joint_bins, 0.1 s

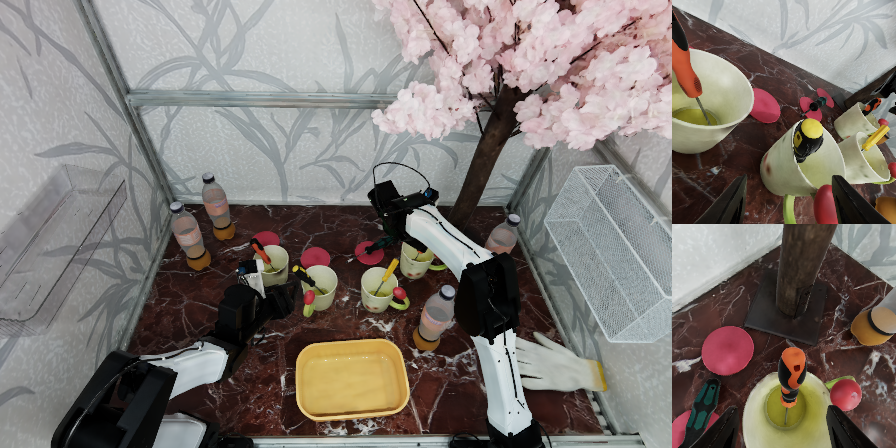R joints 26 130 120 -63 42 61, 498 -188 146, 47 -51 -72, -68 -73 7, 61. L joints -19 75 19 37 7 -34, 337 162 121, 83 -43 -34, -19 -80 57, 62. Camera -142 51 886, 67 -1 -74, 1 -100 2

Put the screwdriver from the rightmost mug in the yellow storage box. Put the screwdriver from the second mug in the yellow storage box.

128 128 128 128 128 128 162 127 129 128 129 126 128 164
